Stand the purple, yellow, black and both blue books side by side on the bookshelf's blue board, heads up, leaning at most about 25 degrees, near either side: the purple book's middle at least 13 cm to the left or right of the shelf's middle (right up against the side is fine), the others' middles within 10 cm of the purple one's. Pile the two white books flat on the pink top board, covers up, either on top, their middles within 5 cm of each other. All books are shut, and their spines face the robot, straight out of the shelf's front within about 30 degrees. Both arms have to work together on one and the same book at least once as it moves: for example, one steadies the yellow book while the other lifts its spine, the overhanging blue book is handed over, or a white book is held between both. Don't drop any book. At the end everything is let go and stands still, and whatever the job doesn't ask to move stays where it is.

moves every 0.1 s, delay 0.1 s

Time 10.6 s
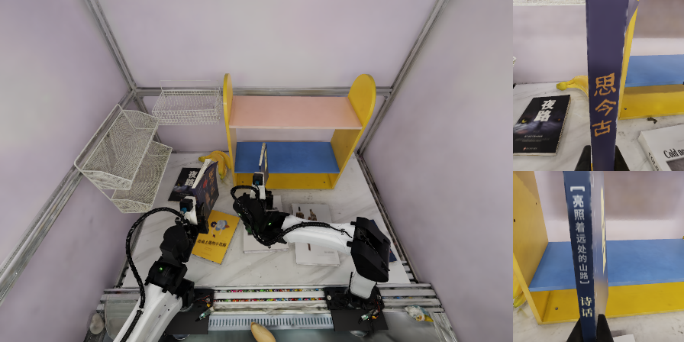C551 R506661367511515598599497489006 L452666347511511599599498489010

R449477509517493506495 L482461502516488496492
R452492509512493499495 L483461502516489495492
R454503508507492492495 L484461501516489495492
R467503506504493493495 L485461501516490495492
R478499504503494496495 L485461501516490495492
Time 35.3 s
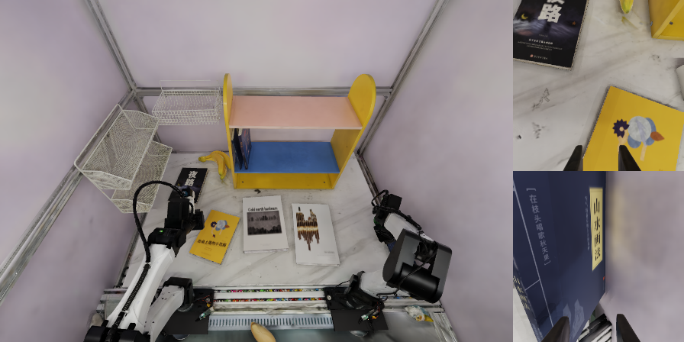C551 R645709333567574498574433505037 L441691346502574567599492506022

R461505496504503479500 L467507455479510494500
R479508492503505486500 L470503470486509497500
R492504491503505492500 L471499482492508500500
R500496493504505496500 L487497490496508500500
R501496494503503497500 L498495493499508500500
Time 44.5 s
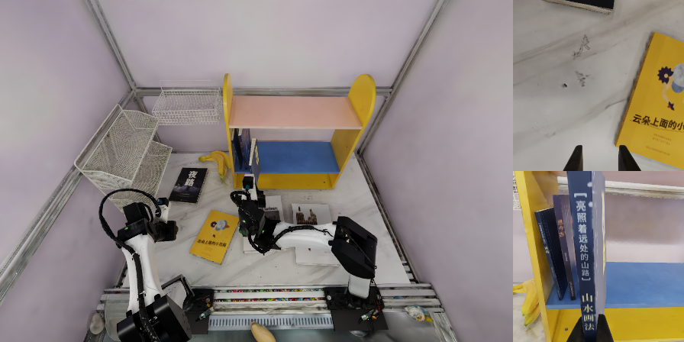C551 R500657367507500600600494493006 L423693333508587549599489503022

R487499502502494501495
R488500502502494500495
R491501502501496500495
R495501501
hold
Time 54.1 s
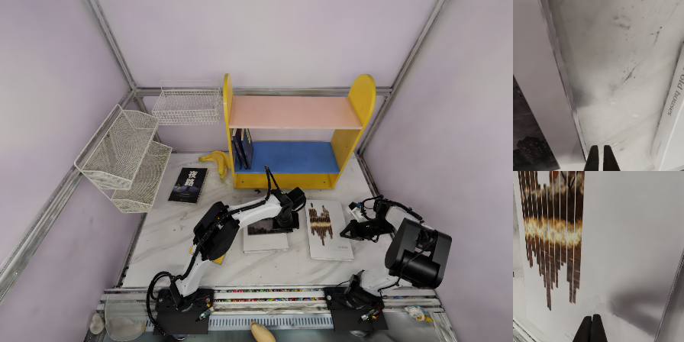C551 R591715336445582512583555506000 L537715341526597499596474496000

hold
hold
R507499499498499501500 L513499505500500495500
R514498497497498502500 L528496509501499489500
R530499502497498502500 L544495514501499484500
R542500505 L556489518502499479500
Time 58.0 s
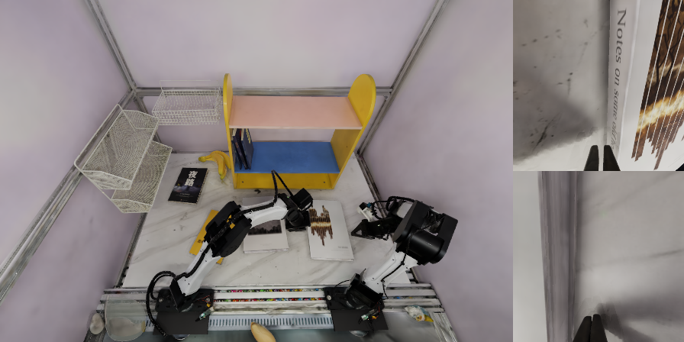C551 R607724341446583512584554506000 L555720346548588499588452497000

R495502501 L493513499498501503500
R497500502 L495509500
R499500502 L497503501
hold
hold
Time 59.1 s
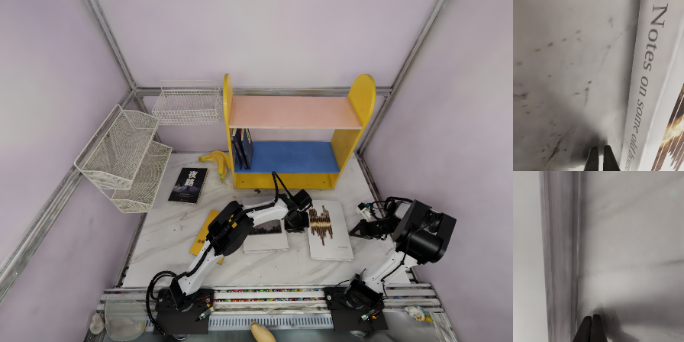C551 R605725342445582513583555506000 L555724346545589497589455497000

R501505498499499499500 L527502494499499502500
R502505498 L525501495500499501500
R502506498 L522501496501499499500
R502506498 L517500497
R502506498 L517500497502499498500
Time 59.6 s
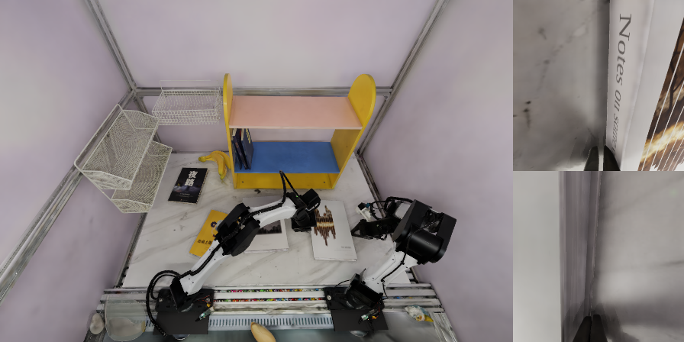C551 R605725342445582513583555506000 L561724346543590496590457498000

R502506497 L517500497502499497500
R502506498 L517500497502499497500
R502506498 L517500497502500496500
R502506498 L517500497503500496500
R502506498 L517500497503500496500
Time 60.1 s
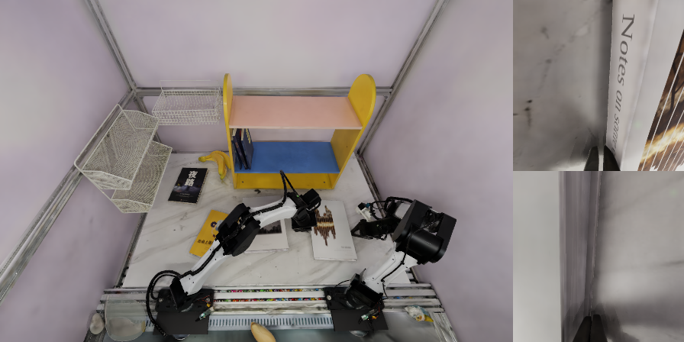C551 R605725342445582513583555506000 L561724346542591496591458499000

R502506498 L517500497503500496500
R498505496498499500500 L524492497504502491500
R493504494497499502500 L531483497505504485500
R490503492496499504500 L538469496507505479500
R487503491495499506500 L544454496508507473500
R487503491495499505500 L548442496508507471500
R488503491495499505500 L551429497508508469500
R488503491496499505500 L556420499509508465514
R489503491496499505500 L562409501511509461506
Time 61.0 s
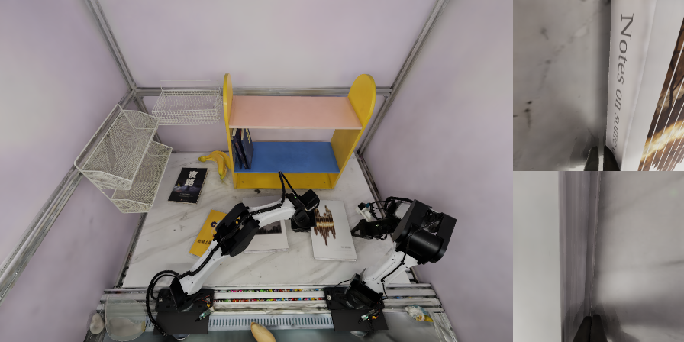C551 R605725342445582513583555505000 L561724346545589497589455498001

R489503491496498505500 L561403501512509456508
R489503491496498505500 L562401498512510452500
R490502491496498505500 L557404492510511451515
R490502491496498505500 L555405490509511451512
R491502491496498505500 L554408488509511452516
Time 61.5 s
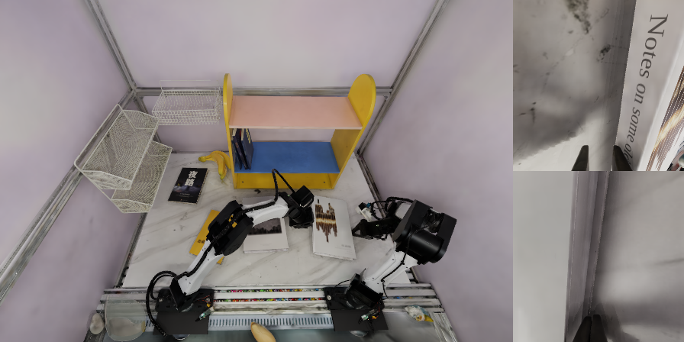C551 R606725342445582514583555505000 L561718350557582500582443498016

R491503491496498505500 L552412485508511453511
R492502492496498505500 L551417483507511455514
R492502492497497504500 L548424479505511458509
R492502492497497504500 L547430477504511460512
R492503493497496504500 L544436473503511463508
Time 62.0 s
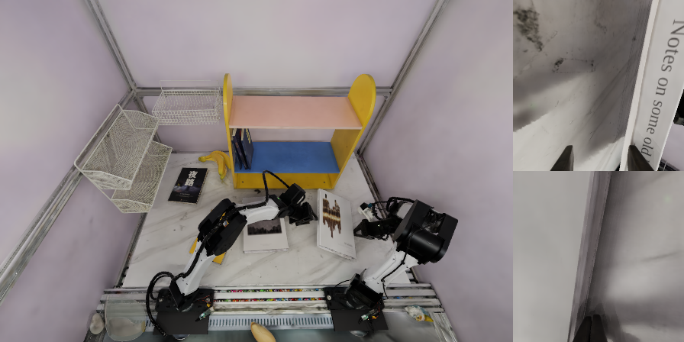C551 R607725342445582514583555503000 L564710353577563504563423499037

R492502493498496504500 L542442470502511466507
R493502494498496503500 L539452466500511470500
R494502494499496503500 L535465464498509476500
R496502494499497502500 L530478467496508480500
R497502495499497501500 L522495477493504487500
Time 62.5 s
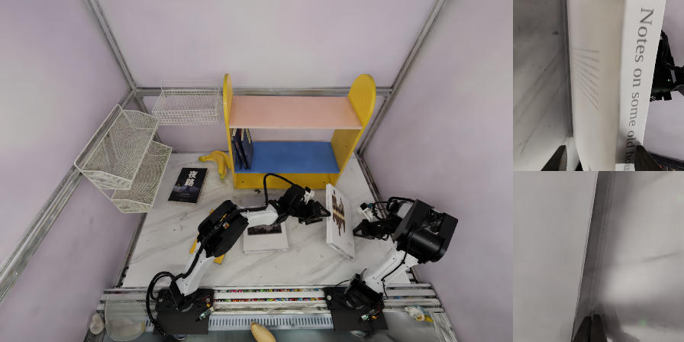C551 R607725342444582514583556504000 L575696349593536500535407495046

R499502495498498501500 L516510485490502493500
R499502496 L509515488491501499500
R499503496 L505517489492501503500
R501502497499498500500 L501512491494500503500
R502502497 L498505494496500502500
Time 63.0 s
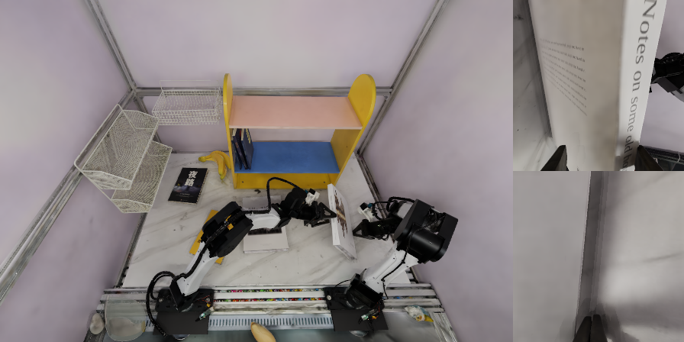C551 R607725342444582514583556504000 L579694347597525497525403499046

R503502498500498499500 L497502496497500501500
R504502498 L496498497
R503502498 L497498497
R503502498 L498497497
R503502498 L499497496
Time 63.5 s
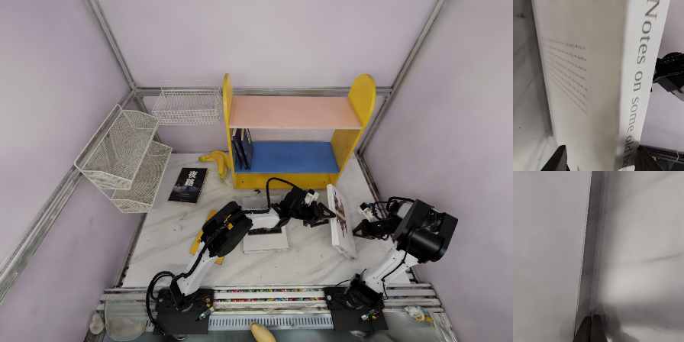C551 R607725342444582514583556505000 L578694347597525496525403500046

R503502498 L499497495
R503502498 L499497495
R502502498 L499497496
R502502498 L499497497
R502502499 L500496497
R502502499 L501496497
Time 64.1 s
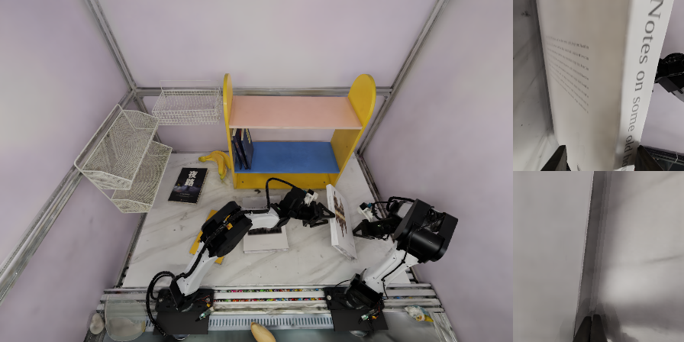C551 R607725342444581513583556506000 L577695346596527496527404502046

R502502499 L501496497
R502502498 L502495498
R502502498 L502495498
R502502498 L503495498
R502502498 L502495498
R502502499 L502495498
R502502499 L502495498
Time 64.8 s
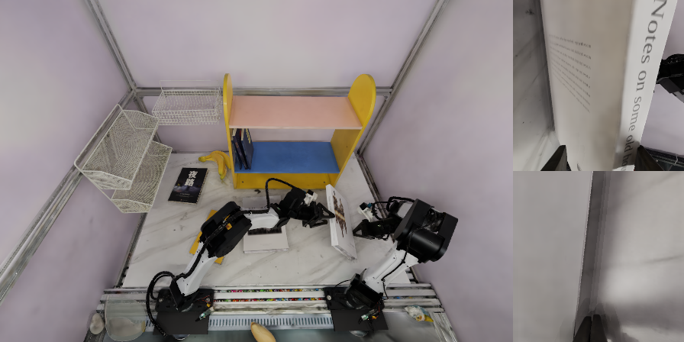C551 R607725342444581513582556506000 L577695346596528496528404503046

R502502499 L501496500
R502502499 L501497501
R502502499 L500497502
R502502499 L500497501
R502502499 L500497501
R502502499 L500497501
R502502499 L500497501
R502502499 L500497501
R502502499 L501497501
R502502498 L497511498497500508500
R502502498 L494524495493500518500
R502502499 L496522493493500524511
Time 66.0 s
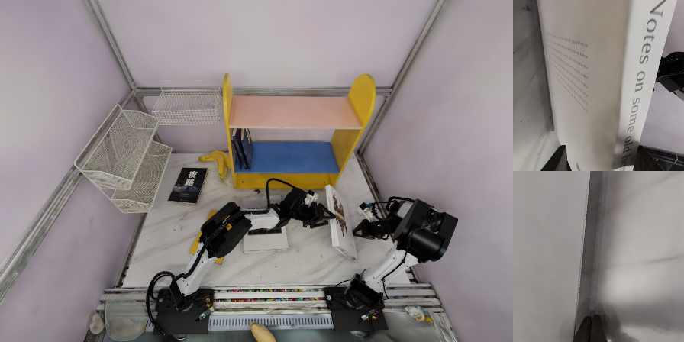C551 R607725342443581513582556506000 L577694345596529496529404503046

R502502499 L498520493495500527511
R502502499 L499523493497500527507
R502502498 L497526495499500525500
R502502499 L495532499501500523500
R502502499 L495536504501499522500
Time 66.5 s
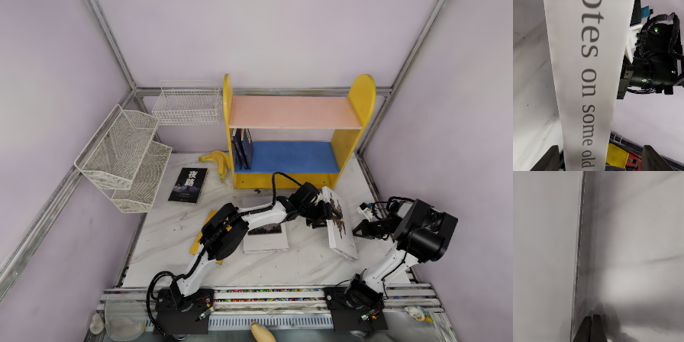C551 R607725342443581513582556506000 L580692343588548493548412504057

R502502499 L497537506502499519492
R502502499 L498535507502499516493
R502502499 L500527507503499511492
R502502498 L504520509503499507500
R502502499 L503517508503499505460
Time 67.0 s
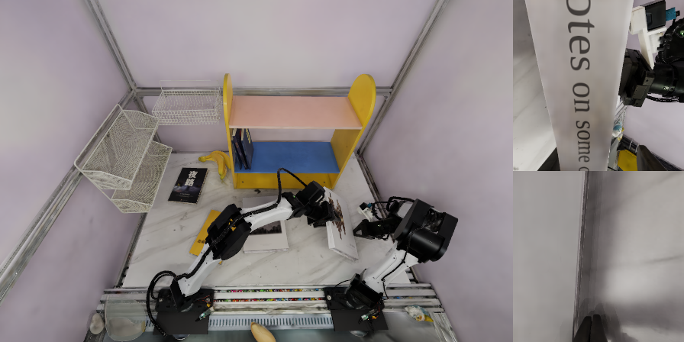C551 R607725342443581513582556506000 L580696344580559495559419501048

R502502499 L502517507502499505460
R502502499 L500519506501499505472
R501502498 L502516505500499503476
R501502498 L504514505500499502476
R501502498 L504513505500499501477
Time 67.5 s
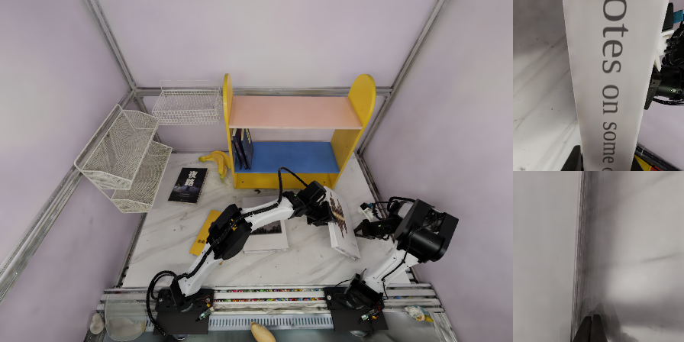C551 R608725342444581514583556506000 L580697344578562496562422499024

R501498493497499500500 L499511504499499502490
R501494489495498502500 L493509502498499504490
R508489490496499502500 L488499503499499504490
R513485492497499501500 L483487504
R518484499500500499500 L483479505500499501490
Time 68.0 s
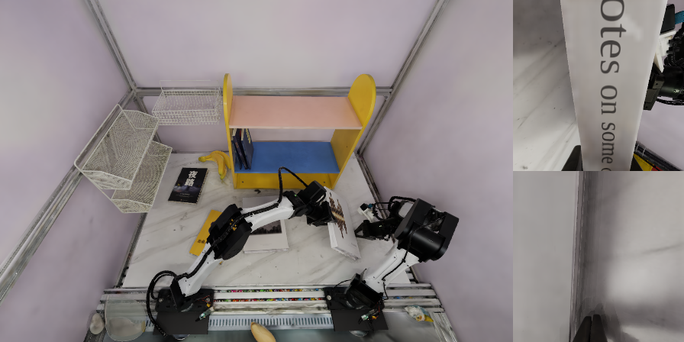C551 R608725340442581511582557506000 L579697344577563495563422499024

R519486505503500497500 L484473504500499499490
R512490503 L486474505
R506493501 L489479505
R503494500 L491486503
R503494500 L493490502
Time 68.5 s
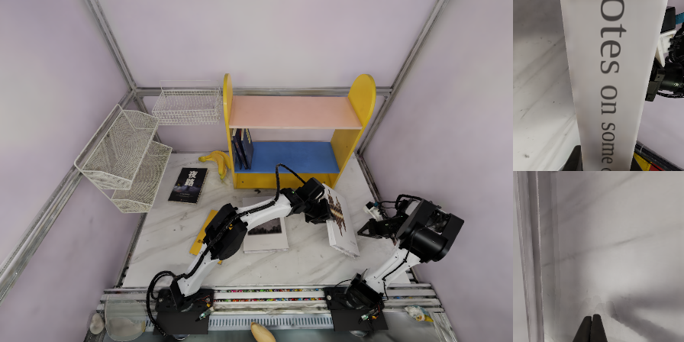C551 R613722341444582512583555507000 L577693344577563496563422499024

R503494501 L493490502
R503494501 L494489502
R503494501 L496489502
R502496500 L499493501
R501496500 L500499500
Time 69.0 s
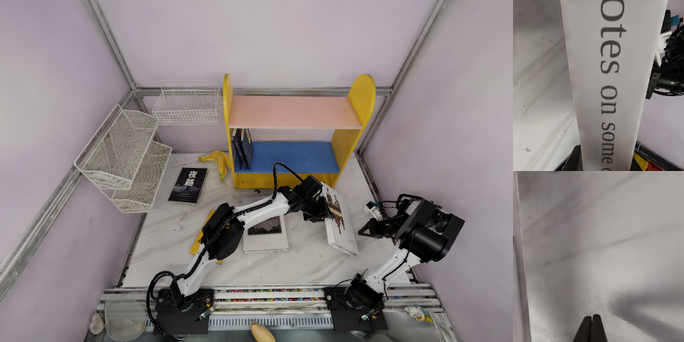C551 R614722341444582512583556507000 L575690345578563496563422500024

R500497501 L501503499
R500498501 L501503499
R501498501 L501503500
R501498501 L501503500
R501498502 L501503500
R501498502 L501503500
R500498501 L501503500
L501503500
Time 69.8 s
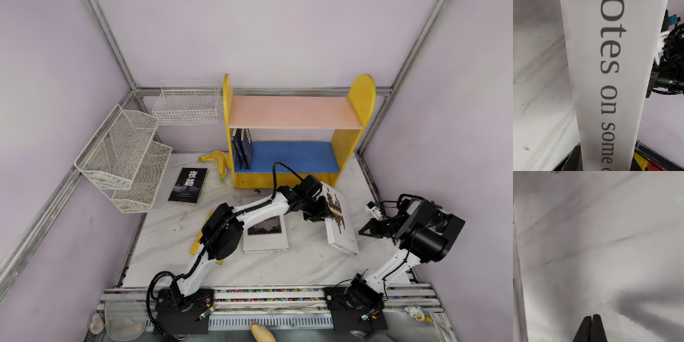C551 R614721341444582512583556506000 L575690345578562496562422499023

L501503500
L501503500
L501502500
L501502500
L501503500
L501502500
L500502501
L500502501
L495488503502495498490
L489475505505491495490
L471454503506483494490
L458428502509477491490
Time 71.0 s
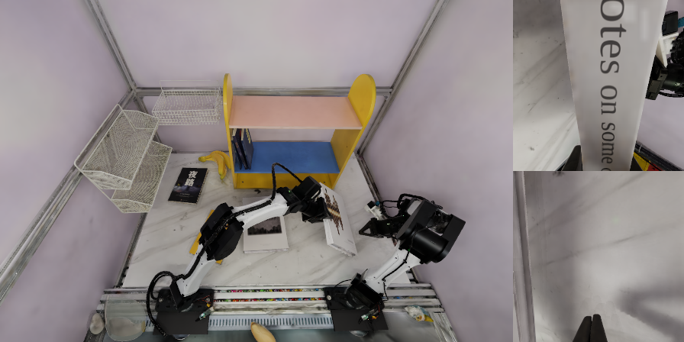C551 R614721341445582512583555507000 L572692345577564498564423502023

L449405501511473489490
L446398502513471488490
L444406502512470489490
L442421500510470492490
L442429501508470492490
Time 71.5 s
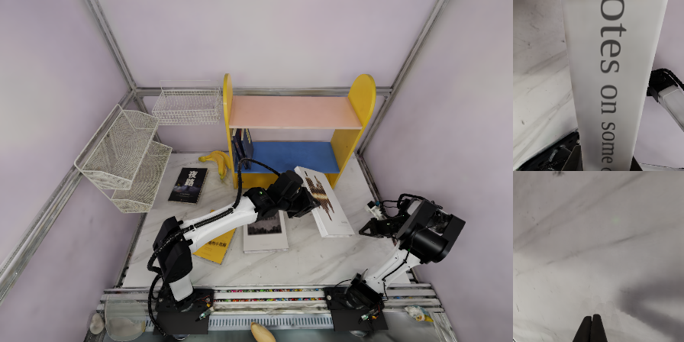C551 R614721341445582512583555507000 L553659342580553528553416507023

L441430504509469491490
L445427509510467488490
L449424513512465485490
L456423520514463481490
L458421525516462477490
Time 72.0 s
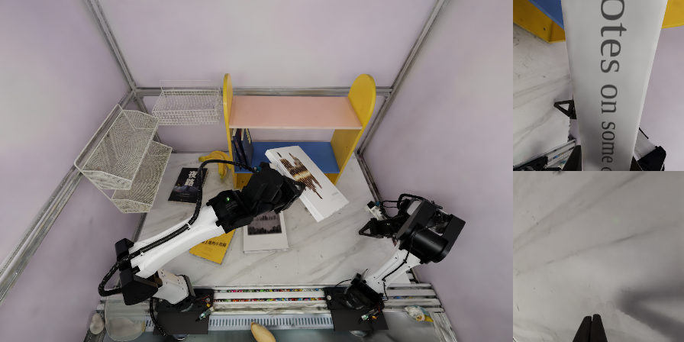C551 R614721341444582512583555507000 L535631342571537560539409511023

L461425531516460473490
L463427535517458470490
L467437538517457469490
L472449541516456470490
L478471542513458476490
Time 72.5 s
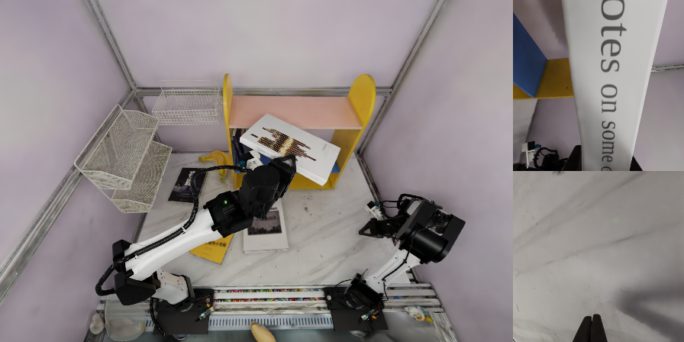C551 R614721341444582512583555507000 L527611353544508589513401503023

L482483540511460481490
L484493531507468489490
L486497524505474495490
L484493513503483497490
L483490507502488496490
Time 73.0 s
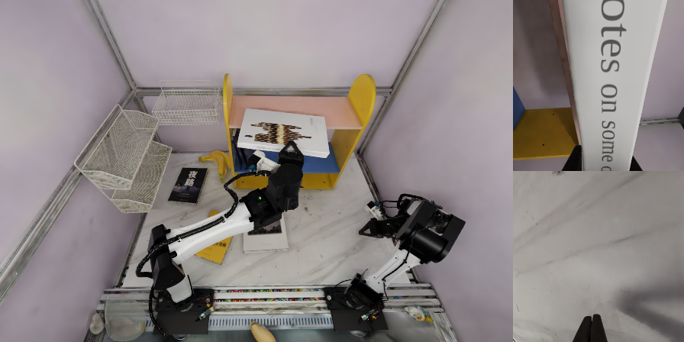C551 R614721341444582512583555507000 L527612366509496599504400496023

L485489503502492496490
L488490502502495497490
L491492501501496497490
L492493501501496498490
L493494501501497498490
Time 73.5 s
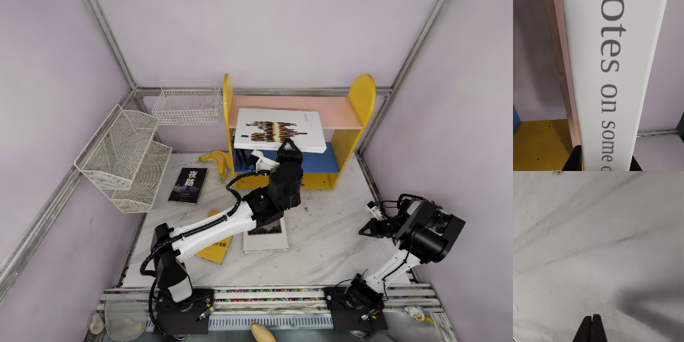C551 R614721341444582512583555507000 L525611367502495600502400494023

L495496501
L498499501
hold
hold
hold
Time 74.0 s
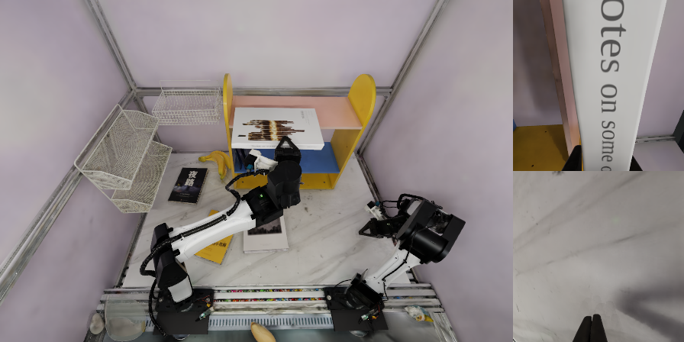C551 R614721341444582512583555507000 L523610368500494600501400494023

L502503506499501501490
L504506512498502502490
L506509524497502503490
L510514534496503504490
L513518541495504504490
L514520543495505503490
L513517543496505501490
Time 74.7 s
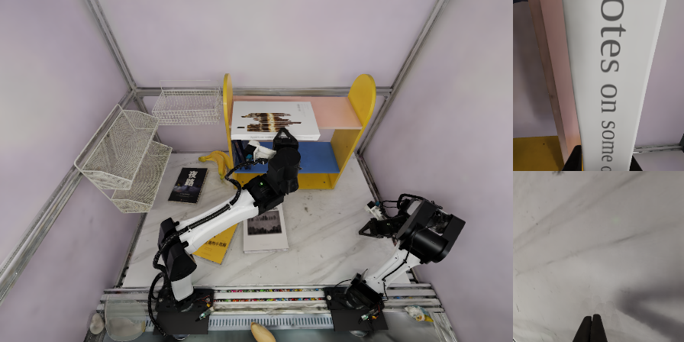C551 R614721341444582512583555507000 L522610379497495600502400495023

L513514542496505500490
L511512536497505498490
L510513530498505498490
L509518522498504498490
L509520517498504498490
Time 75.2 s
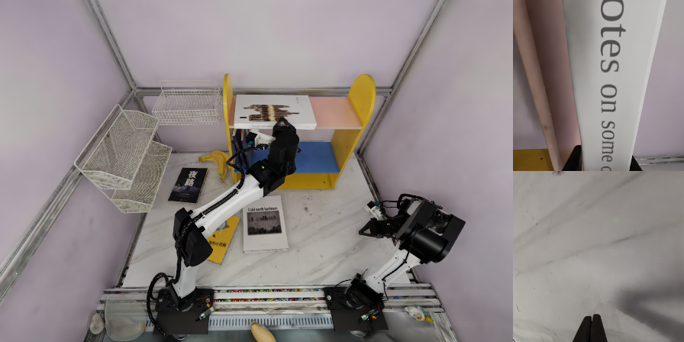C551 R614721341444582512583555507000 L522613394498497600501400497023

L509518511498503498490
L508515507499503498490
L506514504499502498490
L506516503
L506518503498502500490
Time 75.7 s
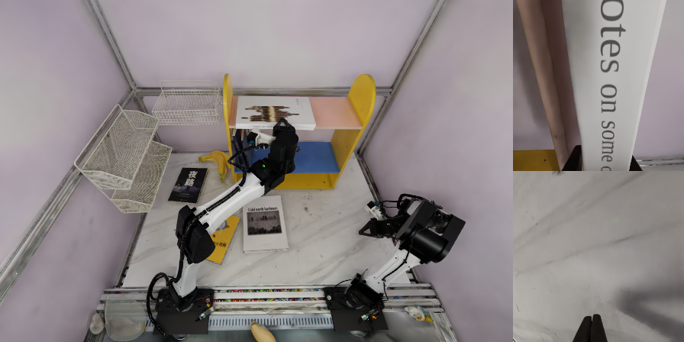C551 R614721341444582512583555507000 L523616397499498600501400498023

L505516503
L505512502
L504510502
L504510502499502499528
L504510502499502499528
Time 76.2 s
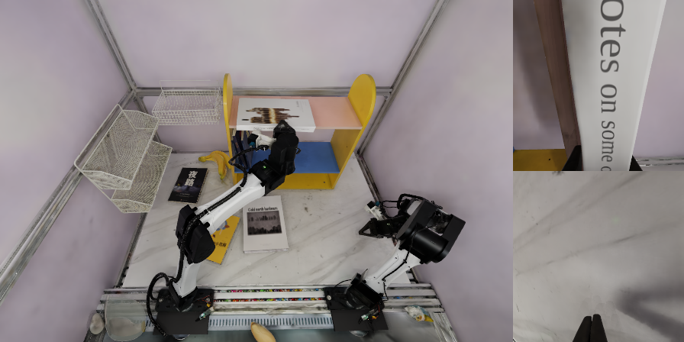C551 R614721341444582512583555507000 L524618398500498600501400498025

L504510502499501499524
L503510502
L502509501
L502508501
L501505496
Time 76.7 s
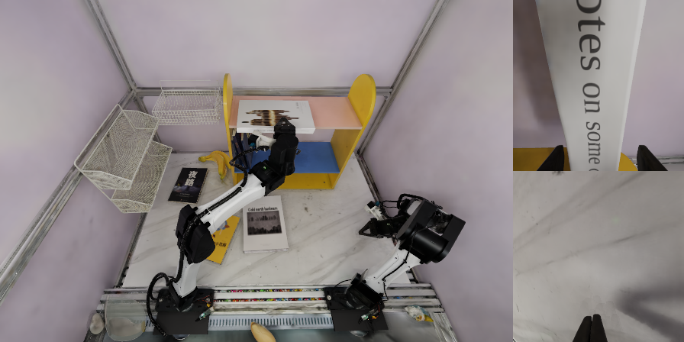C551 R614721341444582512583555507000 L524619398500498600499400498050

L500500491500500500500
L499500481
L497494472
L495485463502499498500
L496484460
